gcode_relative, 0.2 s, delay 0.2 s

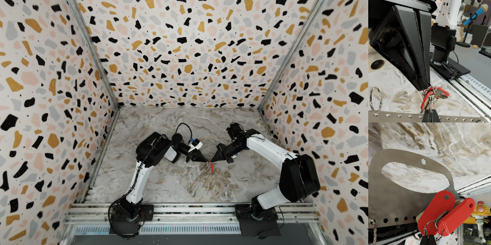R 219 -100 135, -16 70 -70, -96 -28 -6, 2. L 228 -58 118, -54 -84 1, -83 53 16, 2. Camera -144 77 874, 64 -3 -76, -1 -100 3

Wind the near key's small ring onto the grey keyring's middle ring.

T1 G91 G1 X0.0 Y0.0 Z0.0 A-0.1 B-0.2 C-0.2 S0.0
T2 G91 G1 X0.0 Y0.0 Z0.0 A0.0 B0.0 C0.0 S0.0
